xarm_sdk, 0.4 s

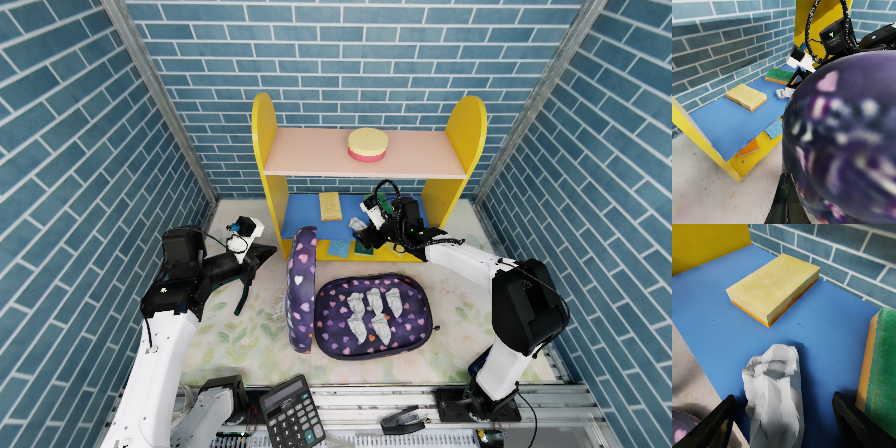R 459 -41 157, 59 59 -55, 71 -71 -1, 79. L 286 206 288, 60 -72 -35, -77 -64 1, 0. Camera -57 61 798, 64 -1 -77, -1 -100 1
right.set_servo_cartesian([459.3, -41.3, 156.9, -178.6, -56.6, 43.7])
right.set_gripper_position(717)
left.set_servo_cartesian([285.6, 206.2, 287.9, 177.9, -69.4, -48.1])
left.set_gripper_position(0)

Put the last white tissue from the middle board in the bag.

right.set_servo_cartesian([464.8, -32.5, 159.0, -179.7, -58.5, 44.3])
right.set_gripper_position(618)
left.set_servo_cartesian([285.6, 206.2, 287.9, 177.7, -69.4, -47.9])
